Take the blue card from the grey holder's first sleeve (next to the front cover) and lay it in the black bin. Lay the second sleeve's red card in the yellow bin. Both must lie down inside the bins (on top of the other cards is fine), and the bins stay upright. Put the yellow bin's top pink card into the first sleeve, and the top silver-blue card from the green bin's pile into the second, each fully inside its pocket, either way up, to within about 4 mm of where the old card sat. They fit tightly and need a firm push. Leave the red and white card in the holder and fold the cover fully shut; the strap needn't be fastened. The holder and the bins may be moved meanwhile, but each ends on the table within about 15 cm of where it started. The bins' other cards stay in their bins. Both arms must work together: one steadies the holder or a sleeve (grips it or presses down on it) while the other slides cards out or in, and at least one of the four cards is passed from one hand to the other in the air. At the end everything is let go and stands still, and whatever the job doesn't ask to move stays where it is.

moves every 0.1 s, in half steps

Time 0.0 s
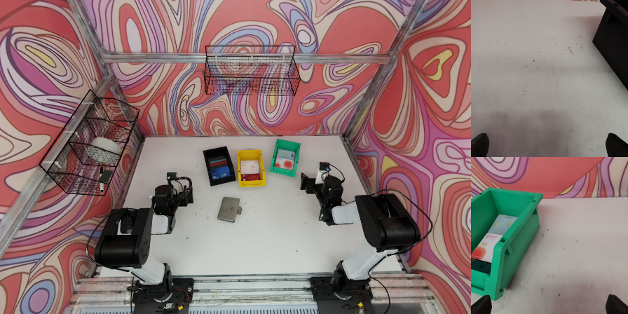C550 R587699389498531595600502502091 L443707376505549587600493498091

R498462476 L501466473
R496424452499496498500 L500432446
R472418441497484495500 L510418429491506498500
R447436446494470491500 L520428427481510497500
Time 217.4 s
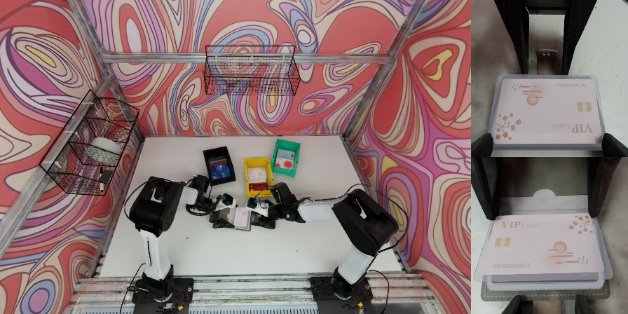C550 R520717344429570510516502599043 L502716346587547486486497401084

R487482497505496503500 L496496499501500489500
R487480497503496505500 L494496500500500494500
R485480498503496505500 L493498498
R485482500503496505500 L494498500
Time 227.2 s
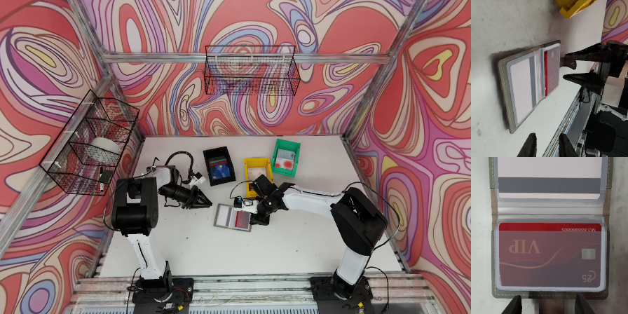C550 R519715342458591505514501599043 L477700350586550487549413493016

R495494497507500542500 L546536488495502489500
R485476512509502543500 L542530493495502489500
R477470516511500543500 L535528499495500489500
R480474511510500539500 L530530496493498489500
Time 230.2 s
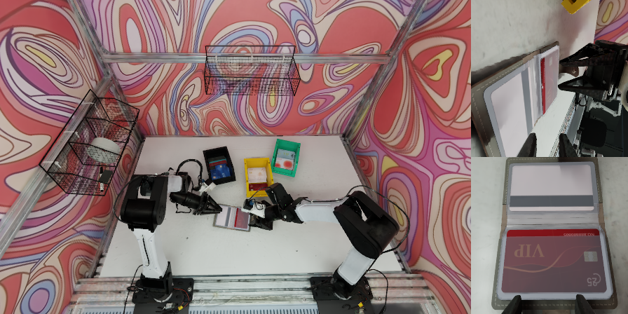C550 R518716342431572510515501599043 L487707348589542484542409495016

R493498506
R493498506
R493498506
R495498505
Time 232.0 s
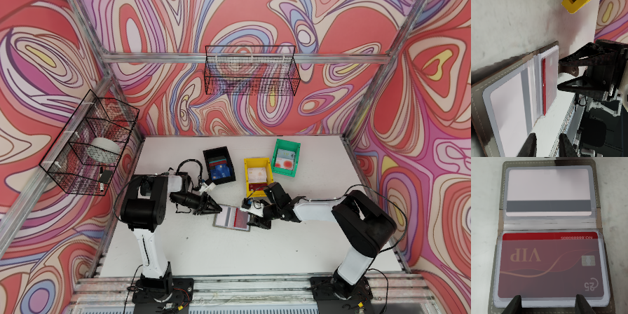C550 R516716343432572510515501599043 L487707348589542484542409495016

R496506501
R498506501
R498506501
R500506500
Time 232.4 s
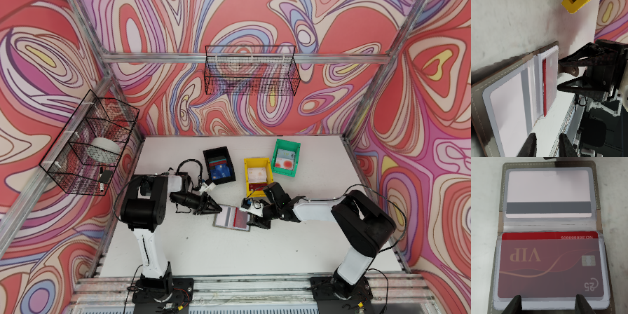C550 R516716343432572510515501599043 L487707348589542484542409495016

R500506500
R502506499
R502506499
R504506499
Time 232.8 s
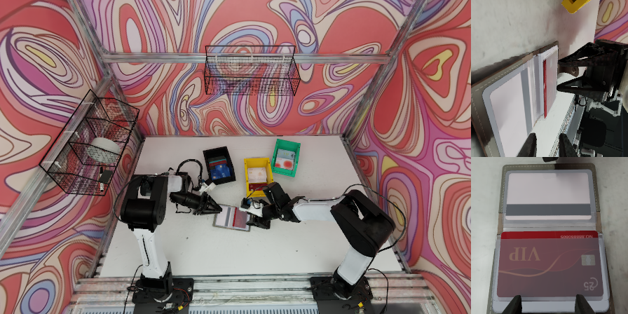C550 R515716343431572510515500599043 L487707348589542484542409495016

R504506499
R504506499
R504506499
R504506499498502492500 L504504499
R504506499496502486500 L510508499
R504506499497502480500 L514512498
R505506497495502474500 L515516496
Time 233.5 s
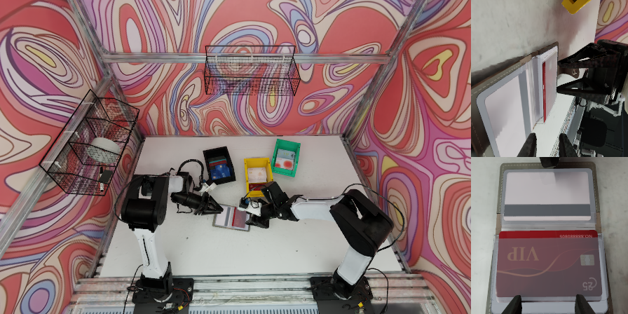C550 R514716344434574510515500599043 L488708348589542484542409495016

R509508496494502479500 L512514497
R511508493492500471500 L506510500
R513510493492500463500 L503504503
R513508493490500455500
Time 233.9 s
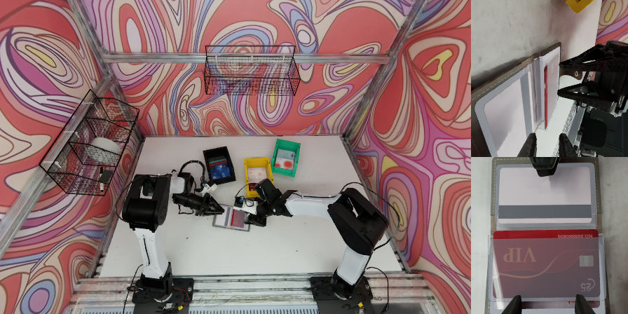C550 R512715345443582509515500599043 L489709348589543484542410495016

R518510491491500451500
R526512487492502461500
R529512486492502471500
R529512486493500481500
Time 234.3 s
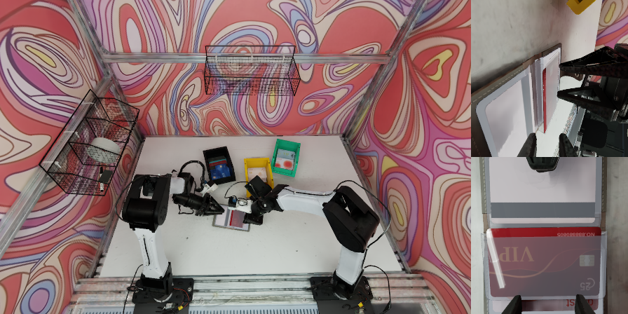C550 R512716345456589508515499599043 L489709348589543484542410495016

R524508488495500487500
R522508488495500489500
R520508489496500491500
R518506489494500491500
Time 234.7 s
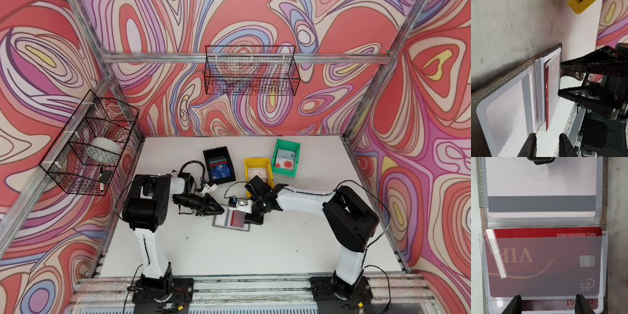C550 R513716345458590508516499599043 L489709348589543484542410495016

R515506488494500493500
R513506488495498495500
R510506491
R510504491
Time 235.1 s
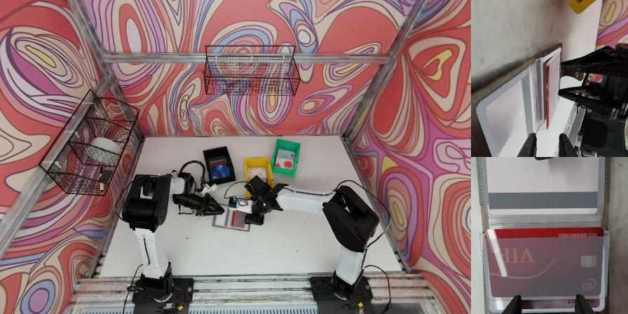C550 R514716344459591507516499599043 L489709348589543484542410495016

R510504491
R506504492
R506504492
R506504492
R506504492 L514510496
